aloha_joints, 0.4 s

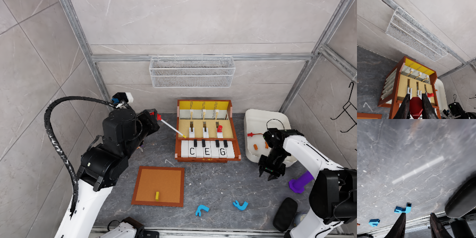R joints 6 102 79 -79 -6 33, 273 -259 103, -21 8 -97, -45 -89 2, 34. L joints -21 61 92 -46 -9 -42, 292 222 468, 94 -20 -26, 0 -79 61, 17. Camera -102 92 877, 67 7 -73, 8 -100 -2
[-0.371, 1.071, 1.612, -0.811, -0.166, -0.724, 0.18, 0.110, 1.779, 1.379, -1.373, -0.098, 0.568, 0.36]

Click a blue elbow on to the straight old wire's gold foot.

[-0.371, 1.071, 1.612, -0.811, -0.166, -0.724, 0.00, 0.229, 1.650, 1.207, -1.323, -0.192, 0.799, 0.37]
